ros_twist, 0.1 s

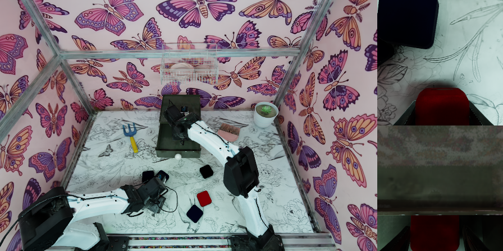R 432 -27 173, 52 -4 -85, -2 -100 4, 66. L 181 109 19, 34 -16 -92, -46 -89 -1, 55. Camera -119 -44 907, 64 0 -77, -1 -100 -1

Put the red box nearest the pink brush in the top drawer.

right_twist: {linear: {x: -0.118, y: -0.039, z: 0.121}, angular: {x: 0.05, y: -0.18, z: 1.02}}
right_gripper: {position: 0.066}
left_twist: {linear: {x: 0.057, y: -0.033, z: 0.199}, angular: {x: -0.08, y: -0.02, z: 0.21}}
left_gripper: {position: 0.014}
